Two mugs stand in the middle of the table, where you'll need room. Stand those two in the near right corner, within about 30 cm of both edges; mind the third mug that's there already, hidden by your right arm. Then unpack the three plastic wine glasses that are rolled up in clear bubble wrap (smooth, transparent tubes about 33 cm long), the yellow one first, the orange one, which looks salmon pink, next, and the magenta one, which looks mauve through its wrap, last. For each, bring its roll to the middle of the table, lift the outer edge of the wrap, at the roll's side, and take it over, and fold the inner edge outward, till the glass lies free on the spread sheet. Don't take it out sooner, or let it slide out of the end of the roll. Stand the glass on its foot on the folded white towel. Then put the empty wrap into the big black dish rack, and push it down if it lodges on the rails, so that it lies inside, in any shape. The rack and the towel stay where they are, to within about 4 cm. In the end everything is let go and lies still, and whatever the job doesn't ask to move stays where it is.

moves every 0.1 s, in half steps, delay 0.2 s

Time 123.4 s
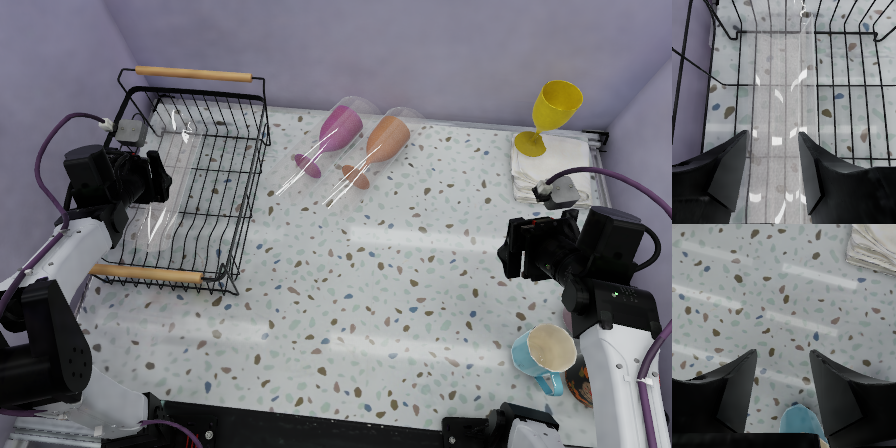C563 R581673326487566574599501517056 L409689373507553585600500492049

L498504498
L500504498
L500504498
L500504498
L500504498
L500504498
L500504498
L500504498
L500504498
L502504498
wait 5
R536474497506510499500 L503454494
R572446493514520499500 L507408487
R602420491520528500500 L514364483502500500500
R609404488524530500500 L519326486510500501500
R599402487526524500500 L546344480508500501500
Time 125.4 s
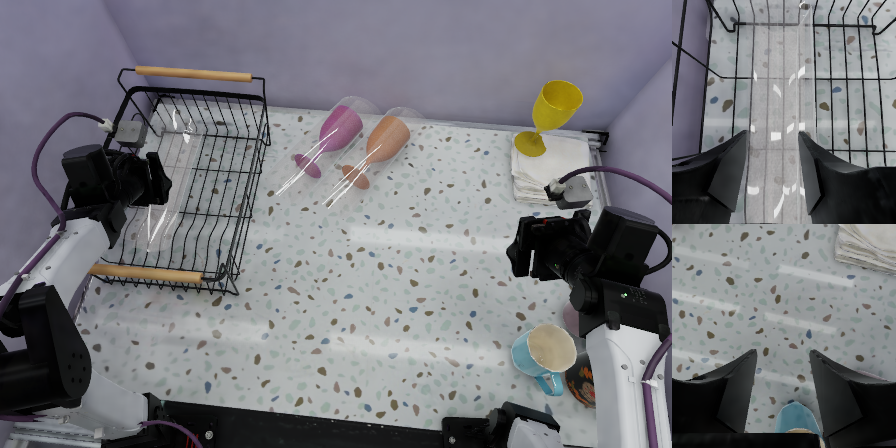C563 R590669326495563577600500506056 L409684371507555583600499492049

R591406488524522502500 L571384467
R555438491516510503500 L589436464492498499500
R522466498510500503500 L589464466490496499500
R492494503502492504500 L580472471494494499500
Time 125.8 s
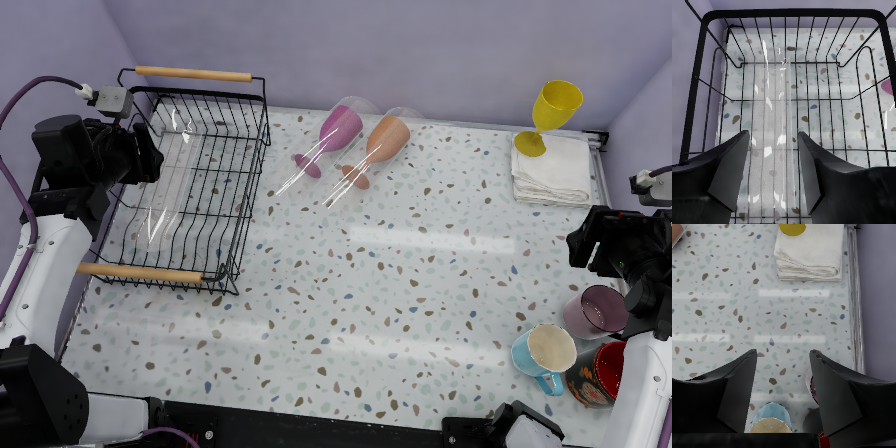C563 R608654324511552584599499487056 L419661368510549586599501489049

R486502501500492504500 L549474483498492500500
R488502501500492502500 L549470487504492500537
R490500501500494502500 L557472491506494499537
R492500501 L573476489508498499527
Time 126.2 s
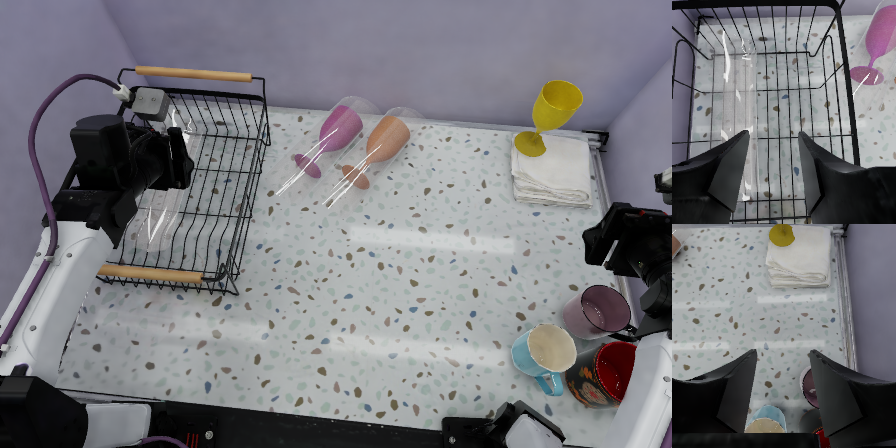C563 R608653324510552585599500489056 L432661364510553584599500488072

R494500501 L587488490508504497500
L584500492510504497500
L580512497510504497500
L557506505512502497500
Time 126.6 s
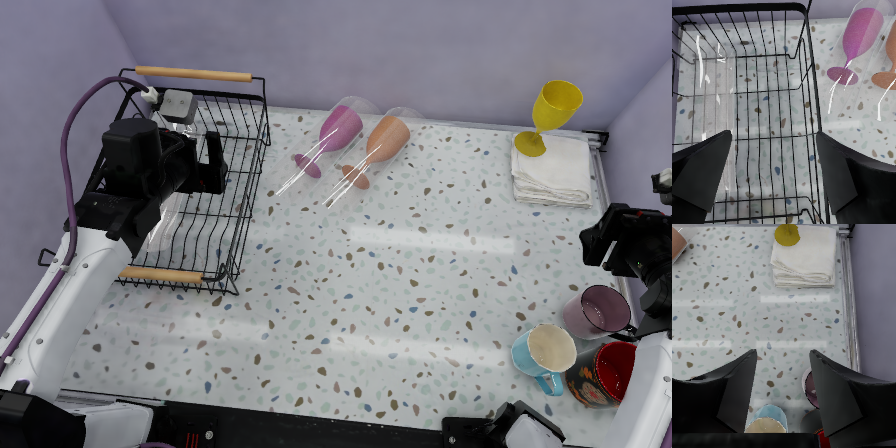C563 R607653324508552585600501490056 L445660361515552584599499483086

L559500509514502497500
L561500510516502497500
L577508509516506497500
L567510508514506497500
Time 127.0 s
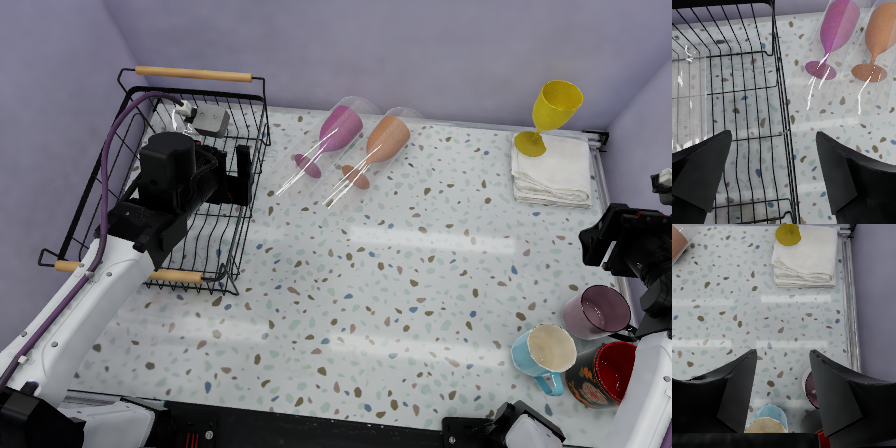C563 R607653324508552585600501491056 L457663359520549585597499478086

L565514510514504495500
L565520512514504495500
L581530511512506495500
L569526510510506497500
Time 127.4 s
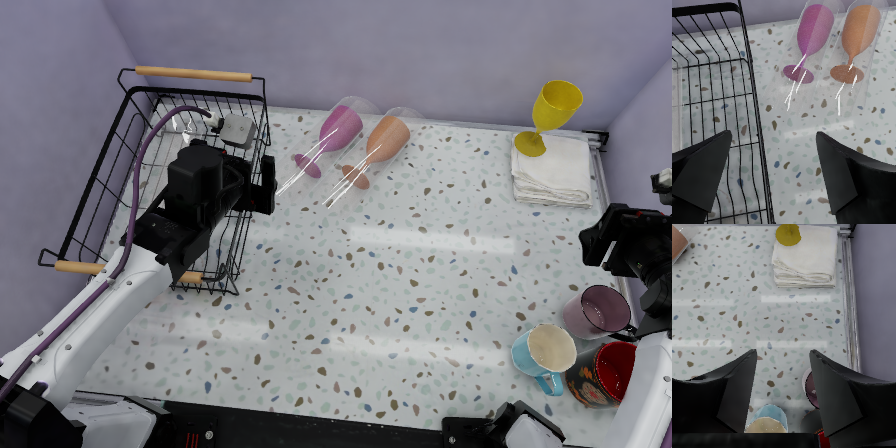C563 R607653324508552585600501491056 L466665358524545586596499473086

L569524510510504497500
L567522510512504495500
L581528507514506495500
L569528504510506495500
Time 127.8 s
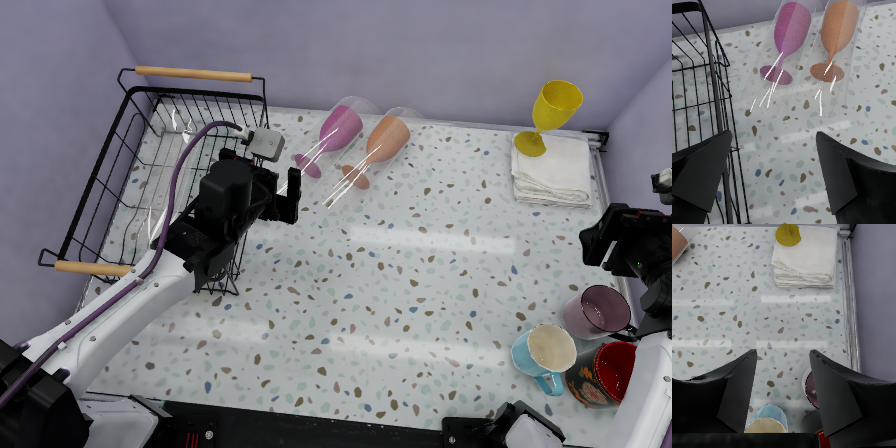C563 R607653324508552585600501491056 L477669356530543585595499467086

L569528506512506495500
L569522508512504495500
L583524504514506495500
L570524502512506495500
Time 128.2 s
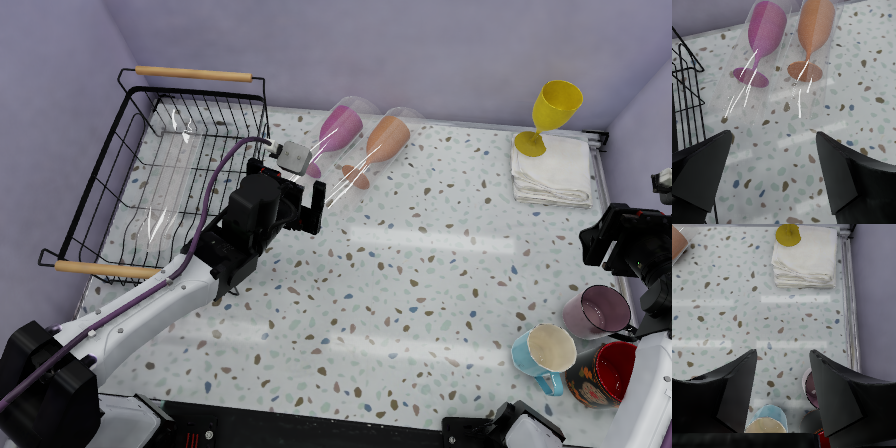C563 R607653324508552585600501491056 L488674355536540585592499462086

L560536503512506495500
L551546505514506495500
L551550505514508495500
L538568501514510495500
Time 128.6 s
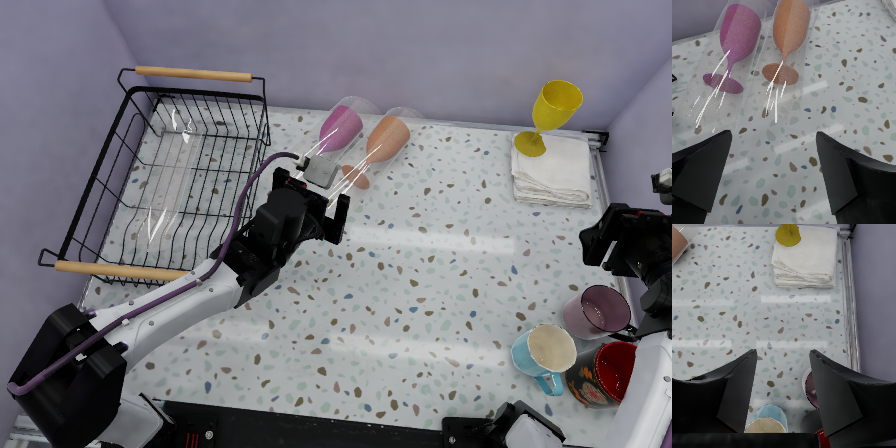C563 R607653324508552585600501491056 L498681353542537583590499456086

L524572500516512495500
L514570501517514492500
L514548505515512493500
L519532512515510493500
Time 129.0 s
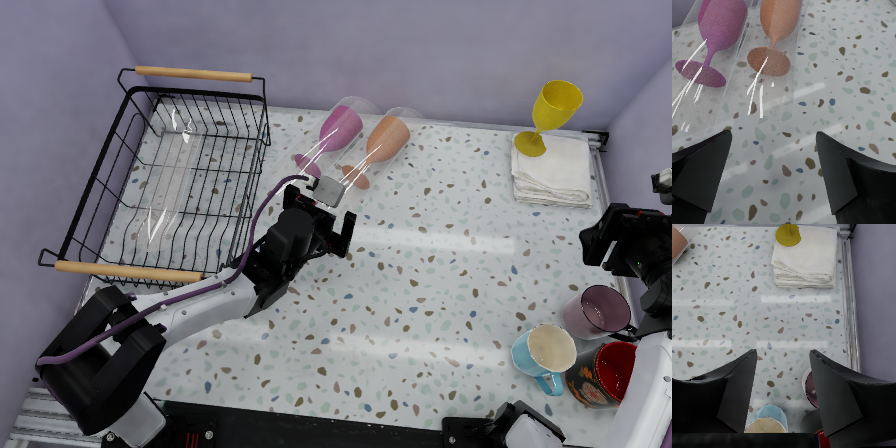C563 R607653324508552585600501491056 L500693351545536582588500452086

L520518520515506493500
L518520522513504493500
L512532519510504497500
L507530515508504499500
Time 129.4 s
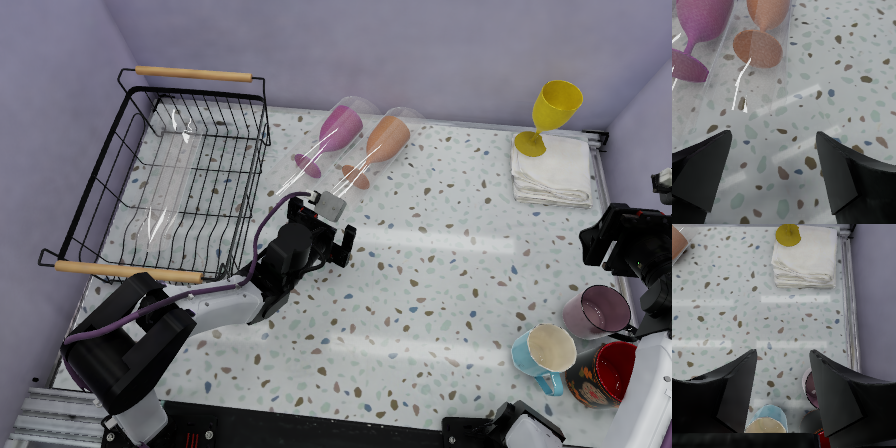C563 R607653324508552585600501491056 L503699351549531581586499449086

L505522516508502499500
L503518516508502499500
L503520514506502499500
L501522514
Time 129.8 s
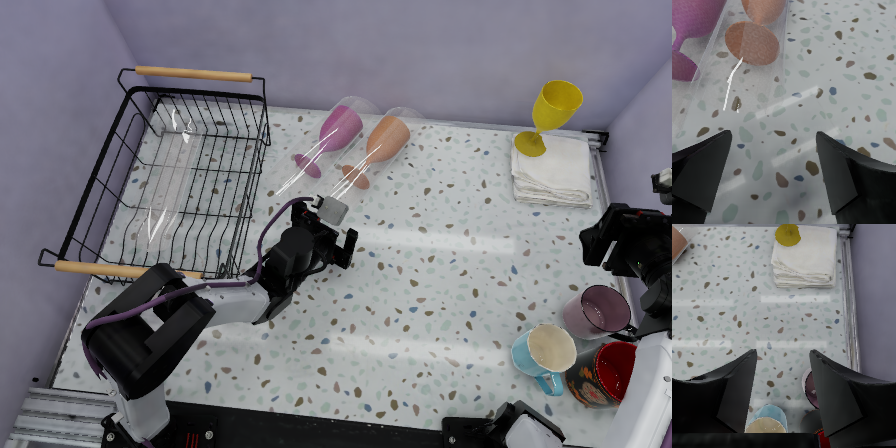C563 R607653324508552585600501490056 L504703352550530581585499448086

L501524514
L501518512
L501512510
L501506510
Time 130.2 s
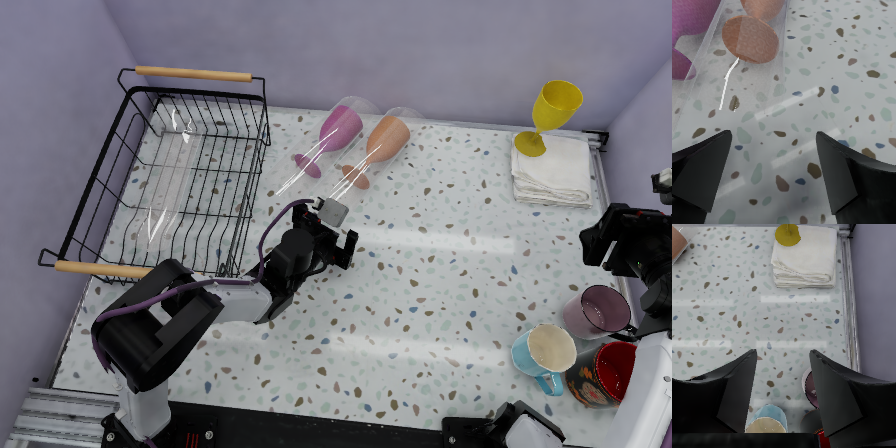C563 R607653324508552585600501490056 L504706352550530581585499447086

L501504510
L501506510
L501506510
L501506508
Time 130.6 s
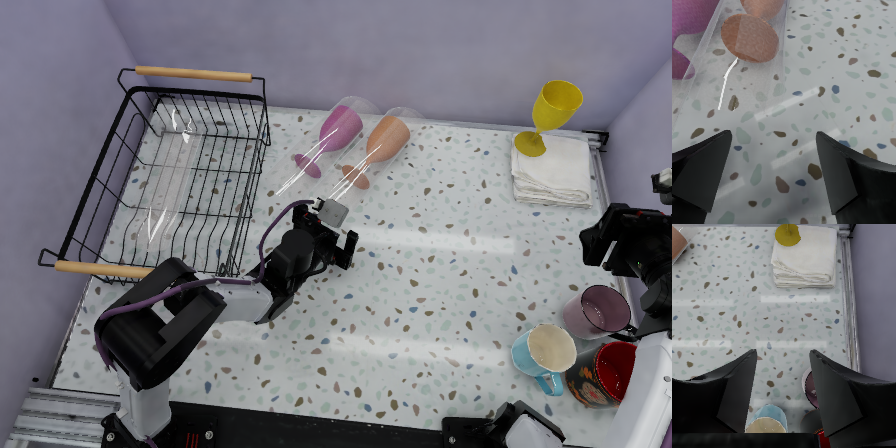C563 R607653324508552585600501490056 L504706353550529581585500447086

L501500508
L503494506
L503492506
L502494504
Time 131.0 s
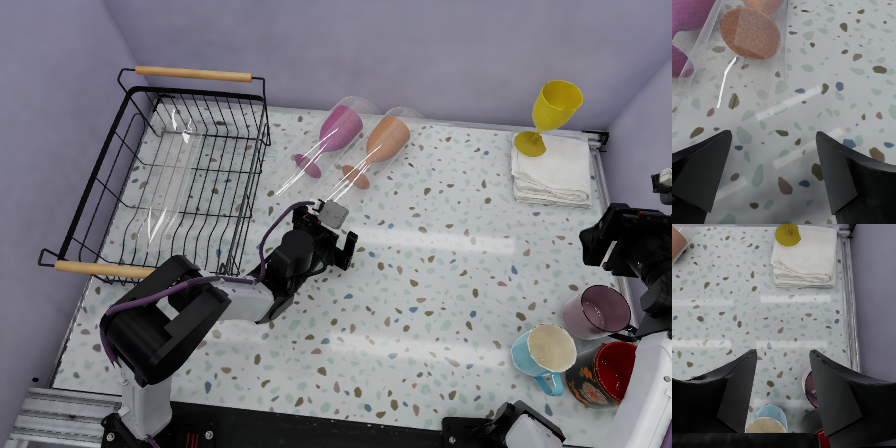C563 R607653324508552585600501490056 L504707353550529581585501447086

L502496504
L502496502
L502498502
L502496502
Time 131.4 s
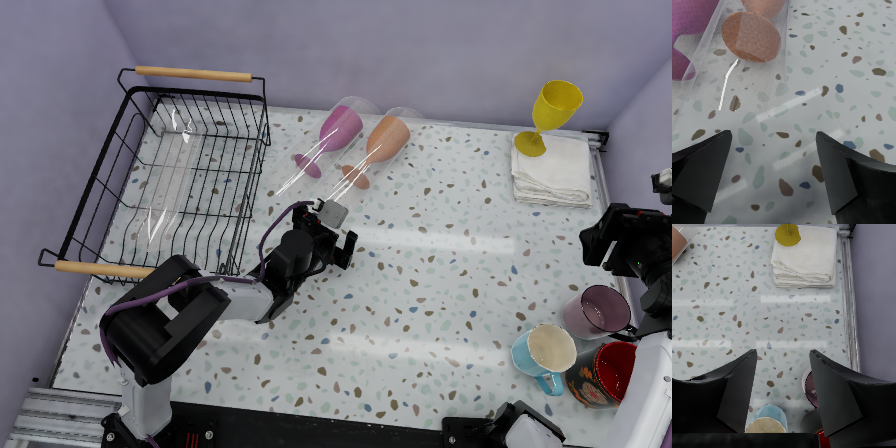C563 R607653324508552585600501490056 L504707353550529581585501447086

L502496502
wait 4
L511502515
L521504528
L525508536
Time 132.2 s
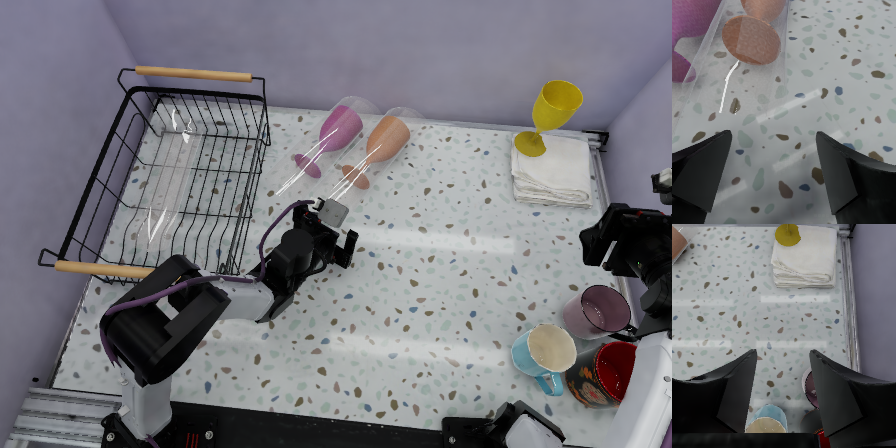C563 R607653324508552585600501490056 L505705355551527582585500447086

L516516527
L510522517494500505500
L507522513494500505500
L509518513
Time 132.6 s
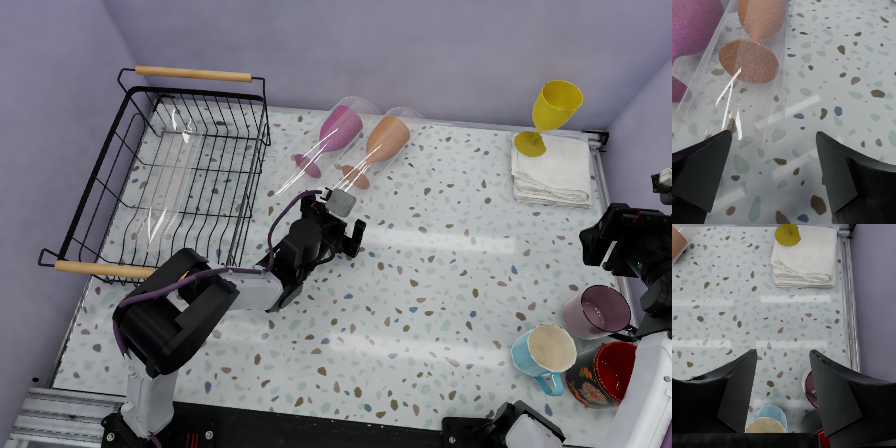C563 R607653324508552585600501490056 L509705360551526582585500447086

L507518511
L507518511
L507518511
L505516510
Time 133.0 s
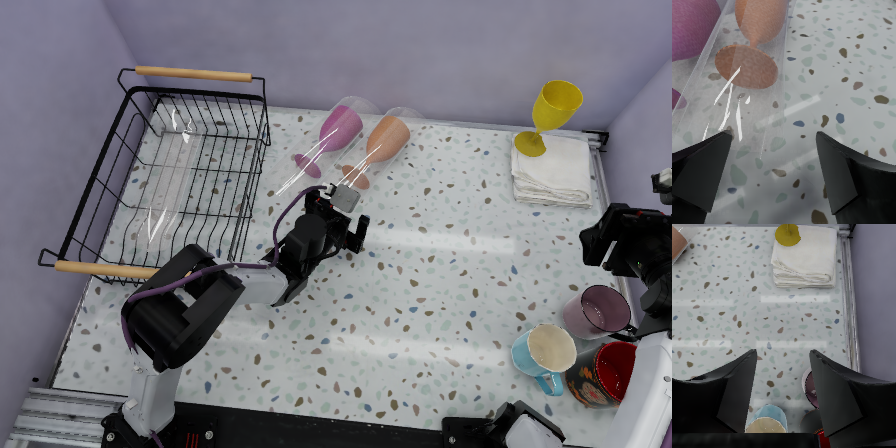C563 R607653324508552585600501490056 L511706362551526582585500447086

L500516504
L498516500
L496516498
L498516498
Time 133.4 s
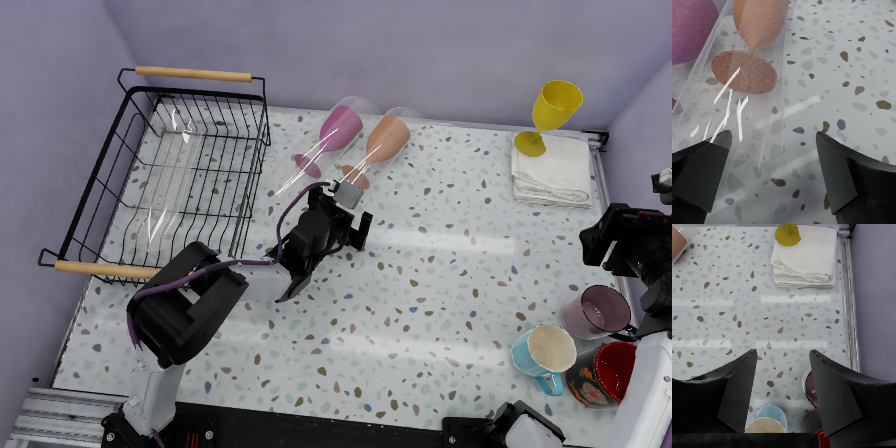C563 R607653324508552585600501490056 L512706364551526582585500447086

L498514498
L498512498
L496512496
L498508498
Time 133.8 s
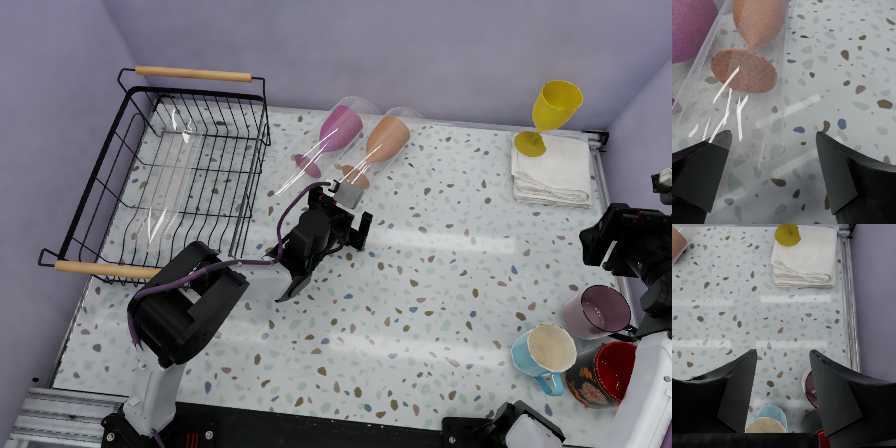C563 R607653324508552585600501490056 L512707364551527582585500447086

L498506498
hold
hold
hold
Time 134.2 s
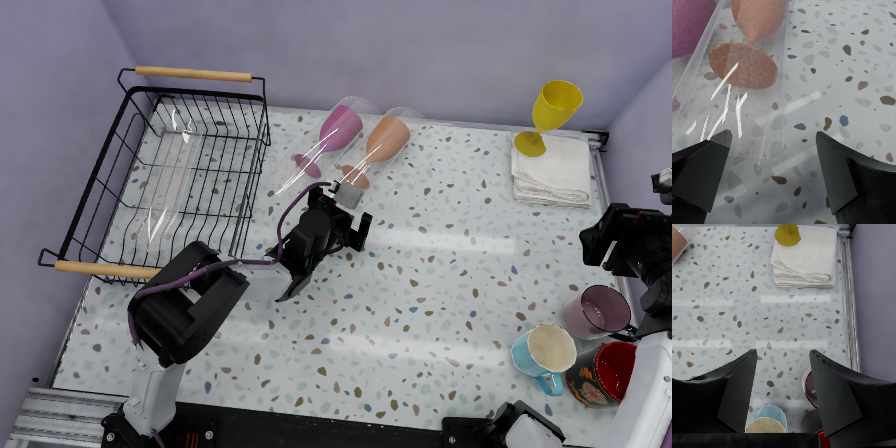C563 R607653324508552585600501490056 L511708364550528582585500447086

hold
L500500500500500500460
L500498500500500500460
L500498500500500500460
L500500500500500500460
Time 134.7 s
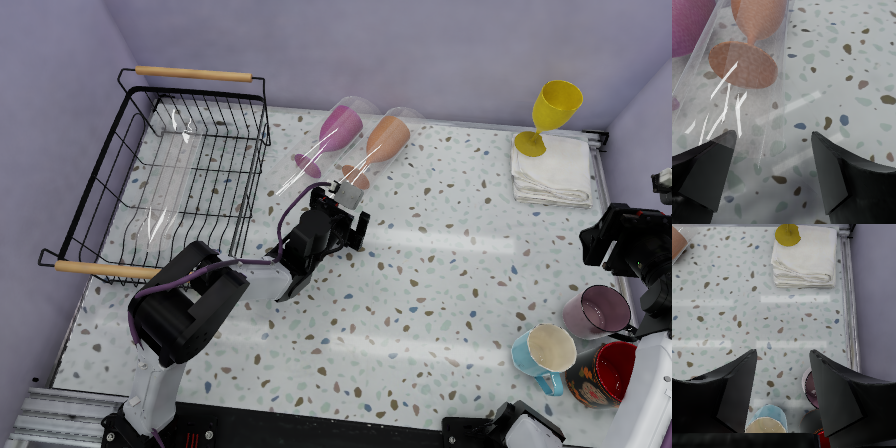C563 R607653324508552585600501490056 L511708364550528582585500447048

L500498500500500500460
L500498500500500500472
L500500500500500500486
L498502500500500500486
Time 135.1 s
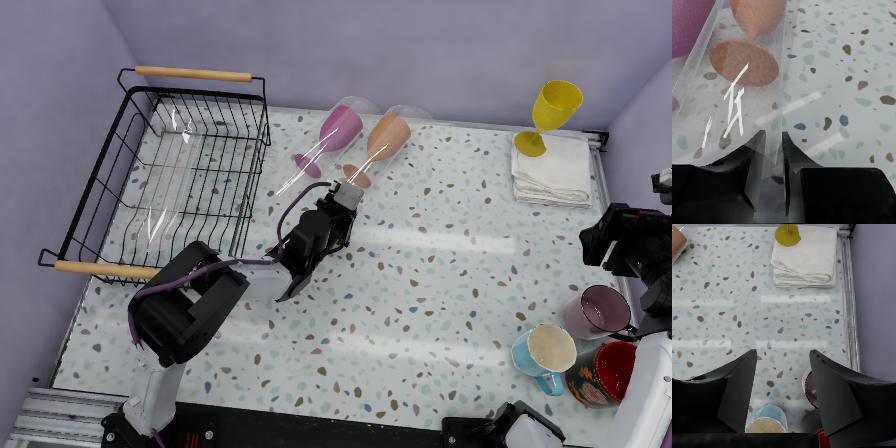C563 R607653324508552585600501490056 L511708364551528582585500447015

L498502500500500500486
L498502500
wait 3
L493458487
L488416475
L493408448500496500490
L503408425502492498490
L511428425504490496490
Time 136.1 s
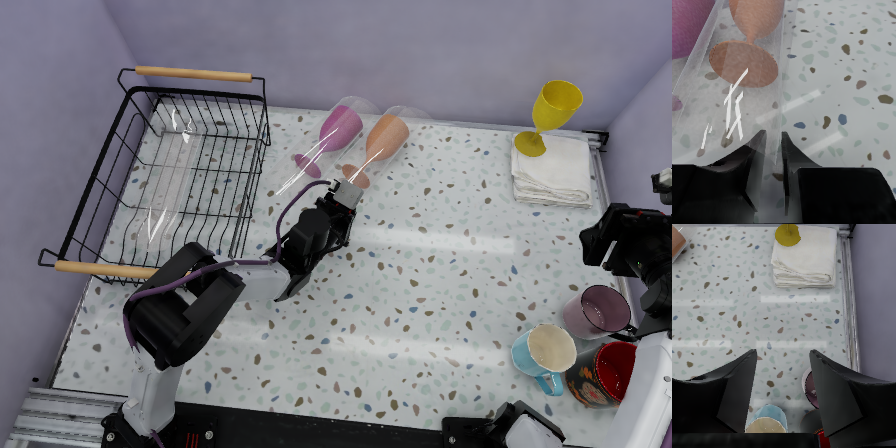C563 R607653324508552585600501490056 L510701361550530581585501447013

L520464414502488498489
L518482412500484498491
L514486408500480498491
L506486429500484496491
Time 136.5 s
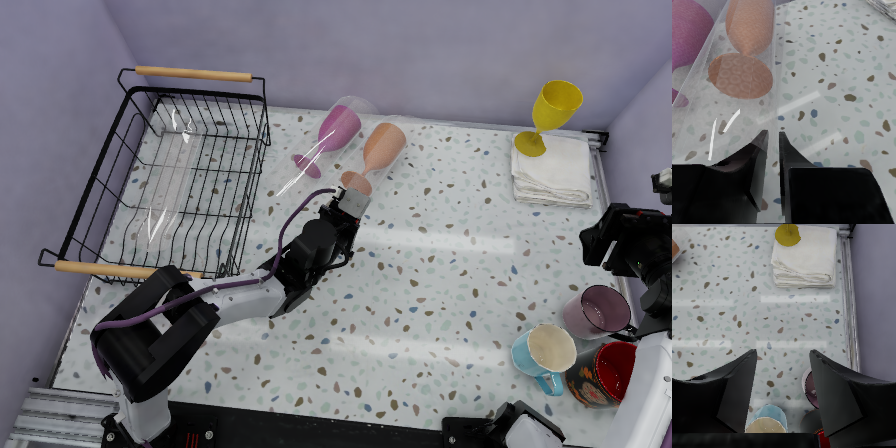C563 R607653324508552585600501490056 L514696349548529583586502449010

L504486429500482496491
L501486428500480496491
L506486415500478496491
L504486429500482496491
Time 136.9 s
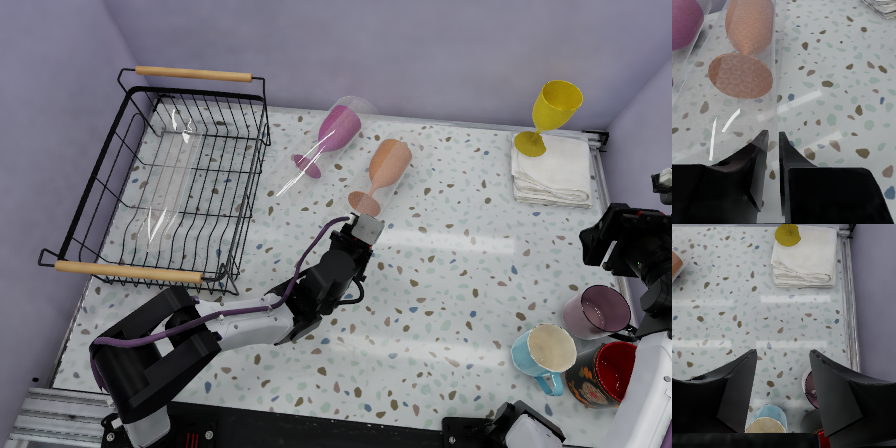C563 R607653324508552585600501490056 L517696340545529585588502453010

L503486427500482496491
L497486428500480496491
L498488416500478498491
L498488430500482498491
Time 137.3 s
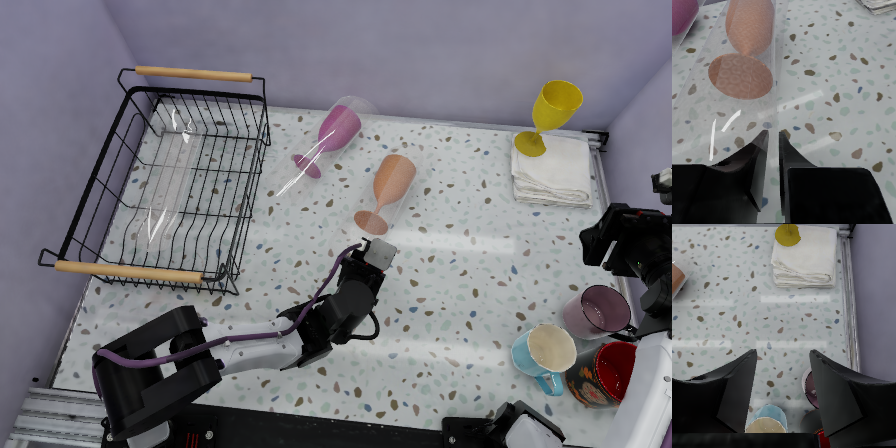C563 R607653324508552585600501490056 L521695329541528587590502457010

L497488428500482498491
L498488432502480496491
L503486419502478498491
L504484433502482498491
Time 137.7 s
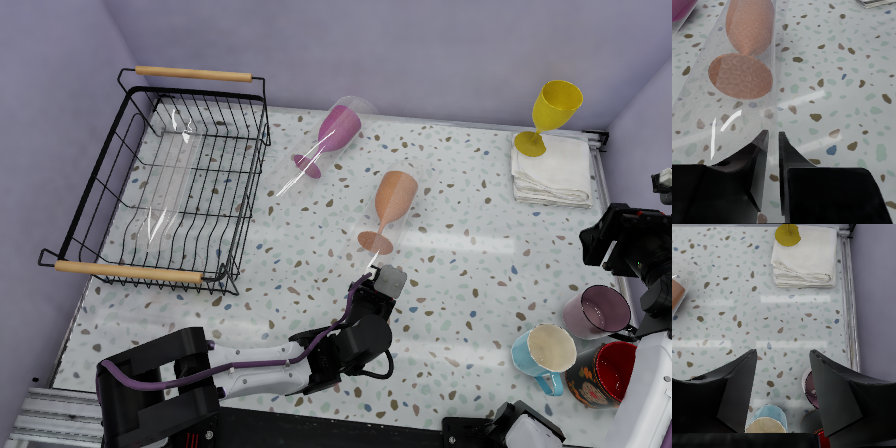C563 R607653324508552585600501490056 L524696317536528589592502462010

L508486433500482496491
L504492433500478496491
L501496444500478498492
L504504433502480500492
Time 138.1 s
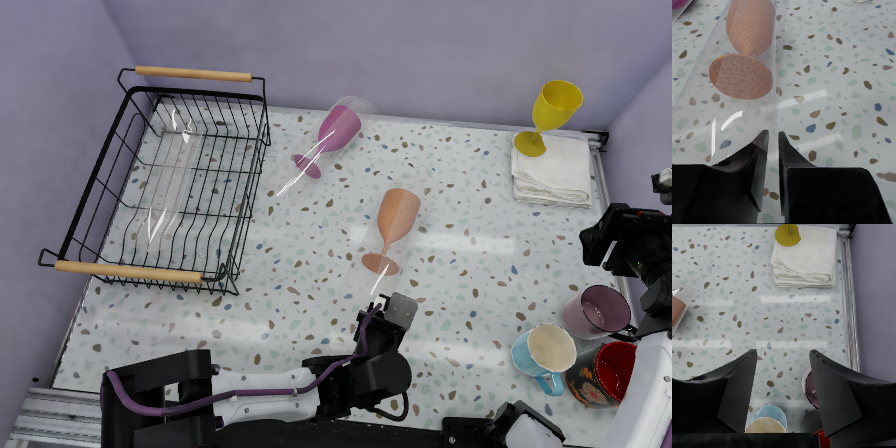C563 R607653324508552585600501490056 L527694306533528590594501466010

L502512432500480504492
L498518434500480504492
L498520432501482506492
L492528434501484508492
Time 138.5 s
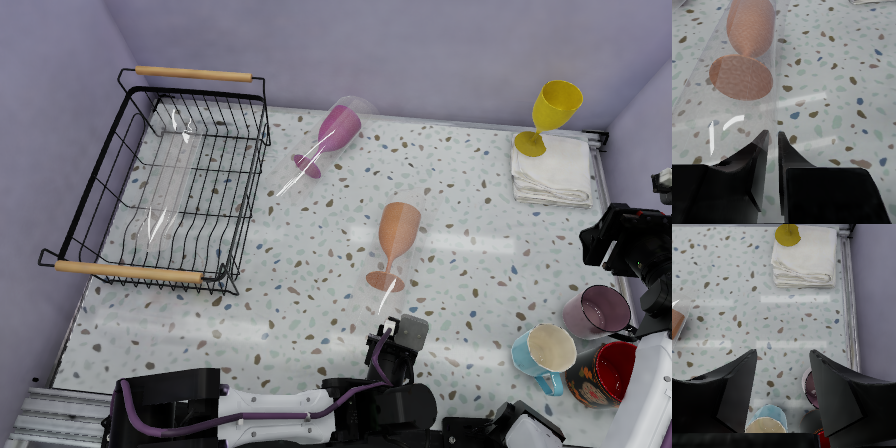C563 R607653324508552585600501490056 L531694296528528592596498471009

L490534437501484510492
L489544441499488510492
L485550445499490510492
L480552454497494510492
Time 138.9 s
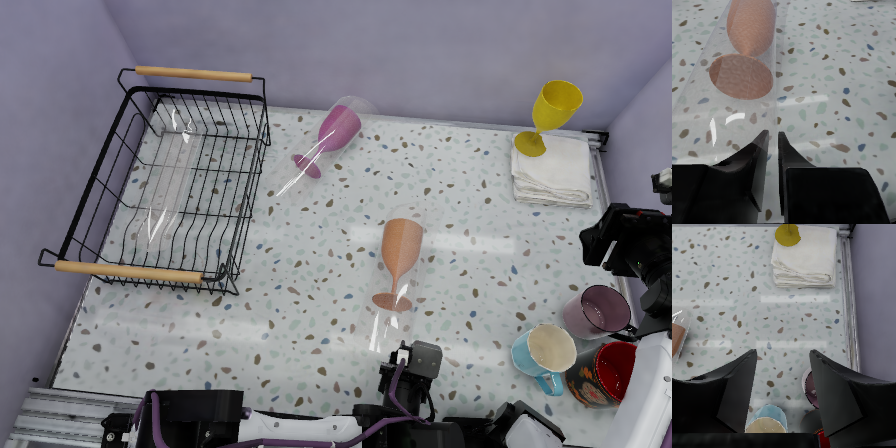C563 R607653324508552585600501490056 L535695287522527594598497478009

L481544464497496510492
L480544476495498511492
L482544482493500511492
L485548485493502511492
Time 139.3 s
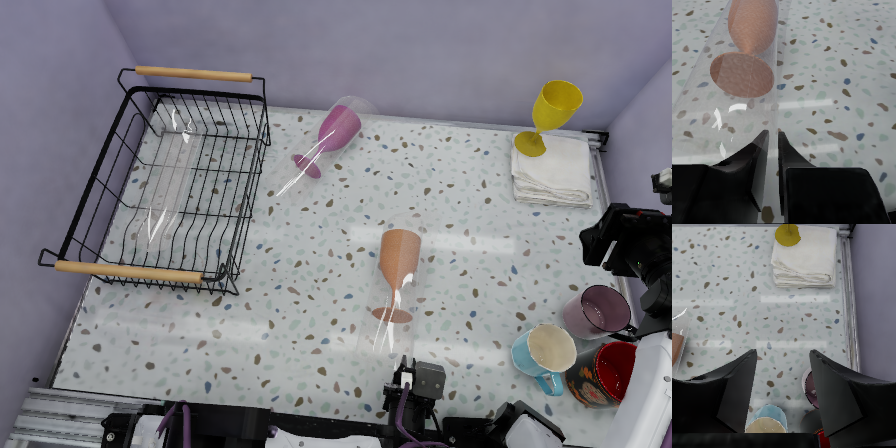C563 R607653324508552585600501490056 L534699283518525595598498482009

L485550485493502511492
L487552485491504511492
L487554485491504511492
L487554485489504511492
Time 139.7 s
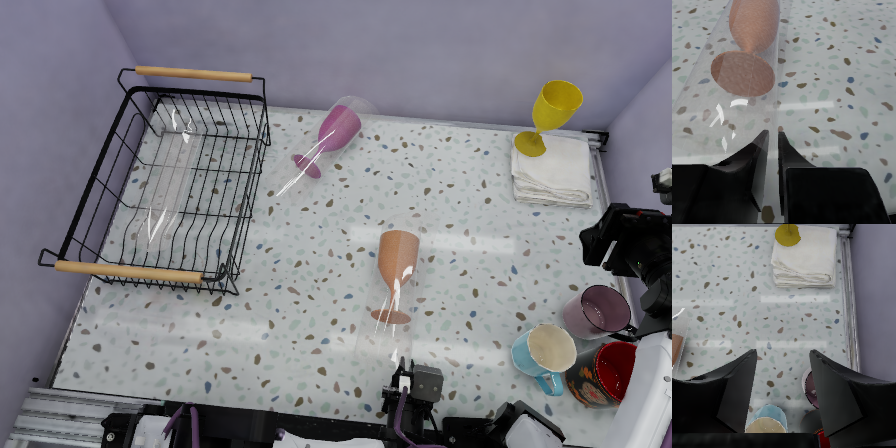C563 R607653324508552585600501490056 L534701283517523596599498483009

L486552483489504511492
L486550483489504511492
L486548483489506511492
L486546483487506511492
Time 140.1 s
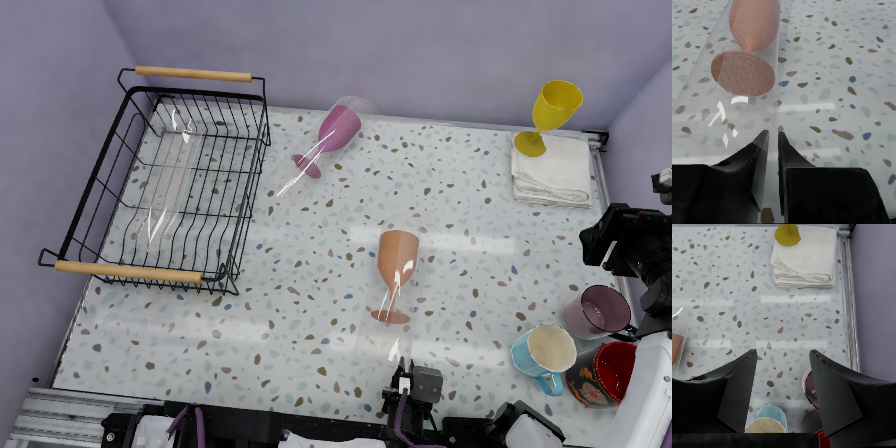C563 R607653324508552585600501490056 L534702283516522596599498484009

L486546483487506511492
L486544483487506511492
L488542483487506511492
L491538485487506509492
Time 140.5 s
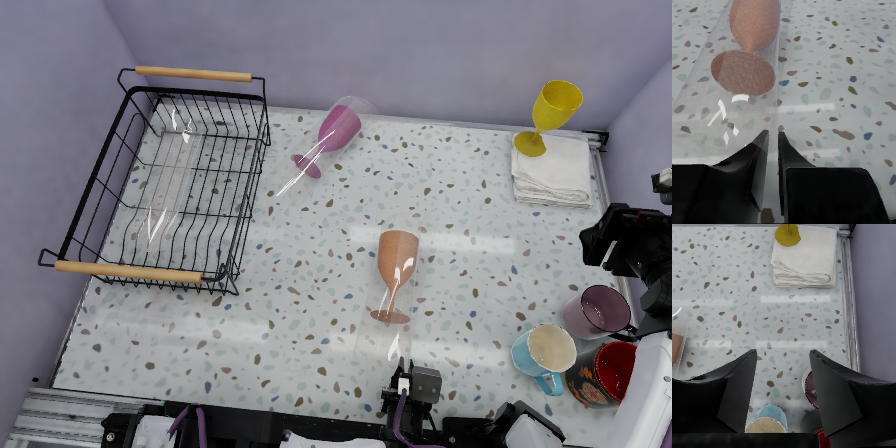C563 R607653324508552585600501490056 L533703283516522596599499484009

L495532486487504507492
L499526488488504505492
L501520488488504503492
L503514492492502503492
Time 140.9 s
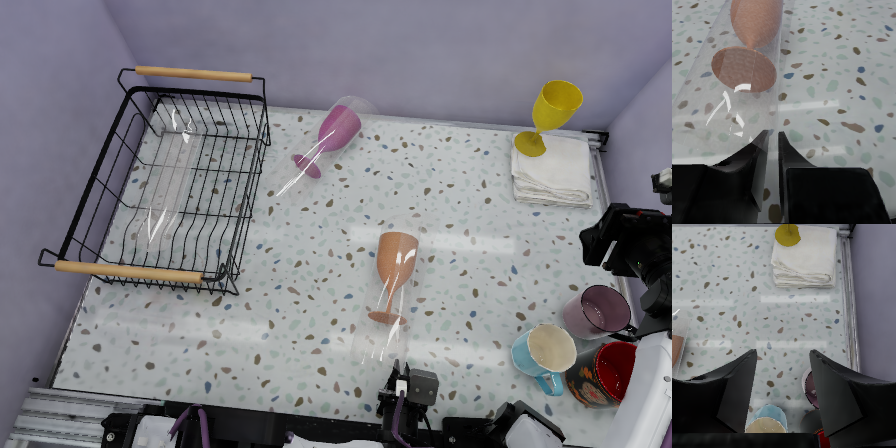C563 R607653324508552585600501490056 L532705282516524596599501483009

L501506494
L503506494
L503510494494502501540
L503514494494502501540
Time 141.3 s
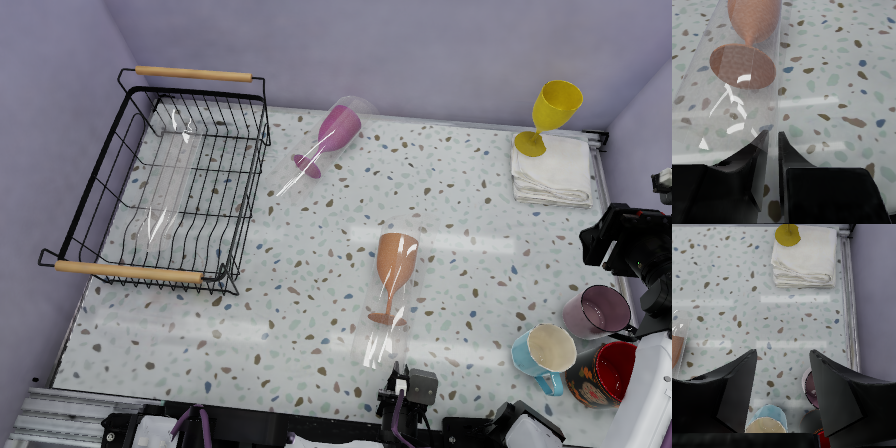C563 R607653324508552585600501490056 L532706282517526595598501483009

L501510494500500500536
L498478504518496494505
L495464486508496497500
L493458470498498500500
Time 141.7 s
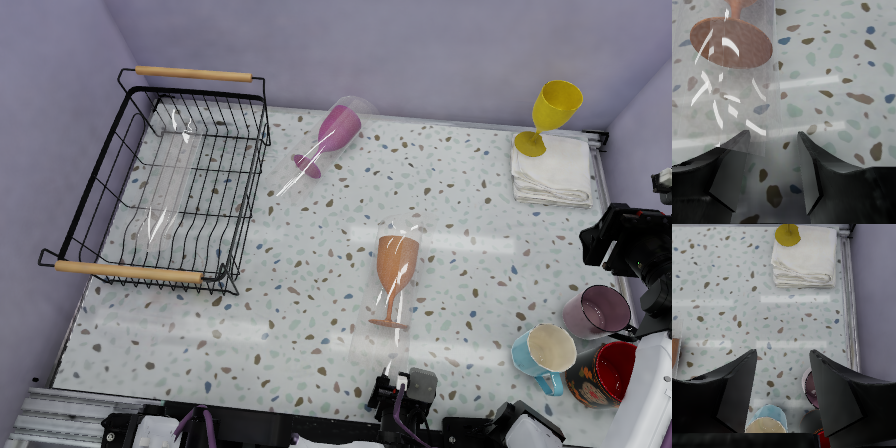C563 R607653324508552585600501490056 L532713279518537591598501480049

L493456465494498501500
L490450475488500501523
L483442491482502504523
L480434506476504506517
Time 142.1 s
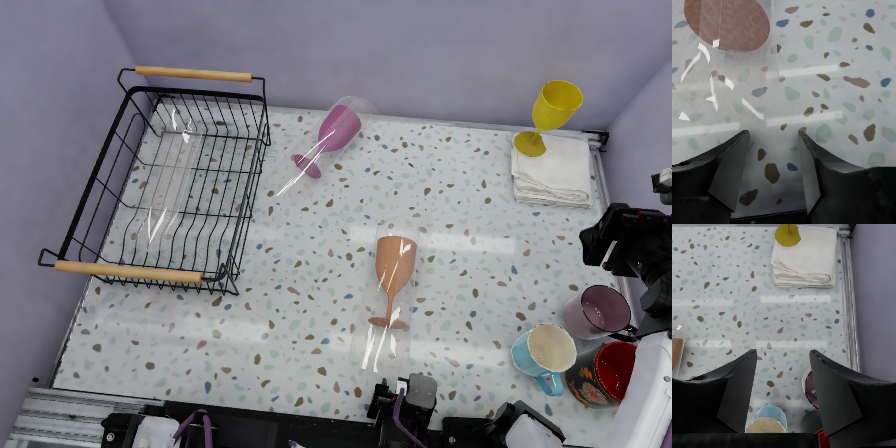C563 R607653324508552585600501490056 L531713272517548586598501480063

L483428516472504505500
L481420534478504506500
L480412546482502504500
L488412549
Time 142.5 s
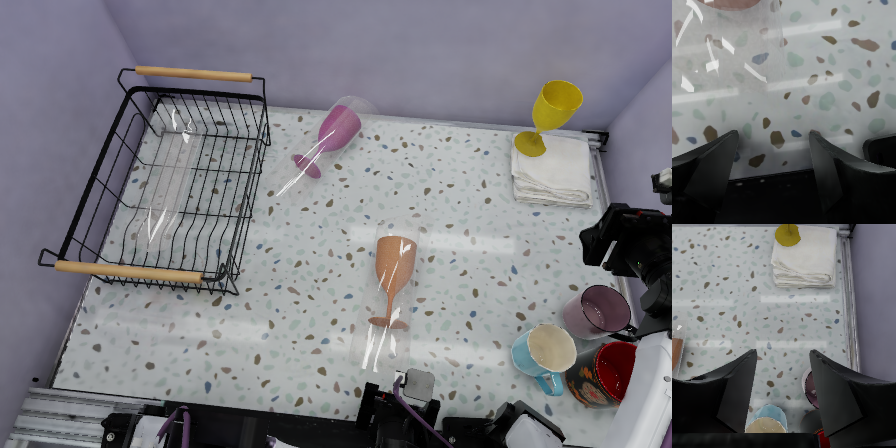C563 R607653324508552585600501490056 L527713267516569570597502477072

L500418546512502495500
L508424545523502492500
L513426549531500489500
L517424553533500487500
